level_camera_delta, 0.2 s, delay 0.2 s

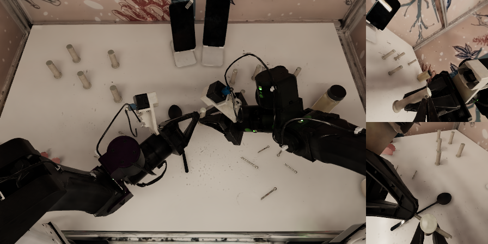R 50 557 286, -82 50 27, 31 0 95, 13. L 21 524 272, 74 -2 68, 35 -85 -40, 2. Camera 700, -1 90 44, 100 1 0

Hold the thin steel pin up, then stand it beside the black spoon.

R501503501500501499487 L504503503500501500498
